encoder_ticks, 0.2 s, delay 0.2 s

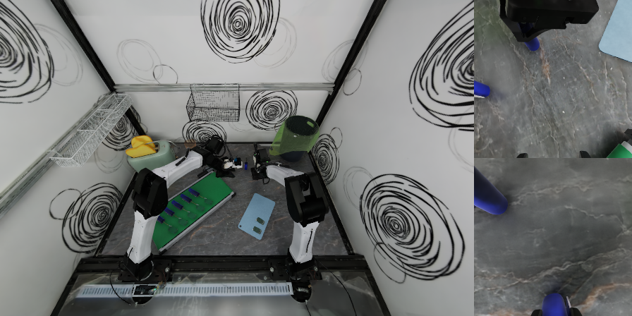R joints 14 113 74 -23 3 4, 450 -194 51, 46 7 -88, 17 -99 1, 20. L joints -31 129 109 -43 32 56, 414 -50 117, 6 -64 -76, -99 6 -12, 35. Camera -55 -71 801, 64 0 -77, 0 -100 0
2212,3332,2888,1783,2083,2094,20,1696,3515,3292,1554,2408,2689,35

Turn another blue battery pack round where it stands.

2211,3330,2875,1800,2073,2092,1,1697,3516,3292,1573,2431,2683,36
